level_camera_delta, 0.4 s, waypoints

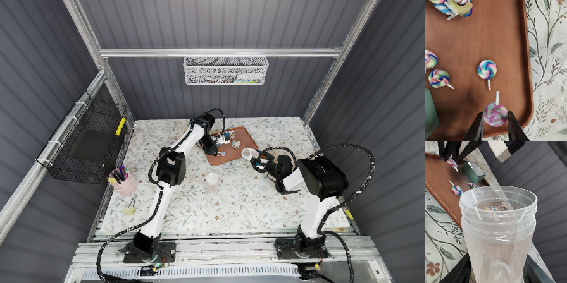R 214 796 548, -57 21 79, 45 -72 52, 54. L 8 822 586, 36 93 2, 24 -8 -97, 25. Camera 876, 0 78 63, 100 0 0

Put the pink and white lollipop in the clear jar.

R500500500500500500486 L504480511508500498494
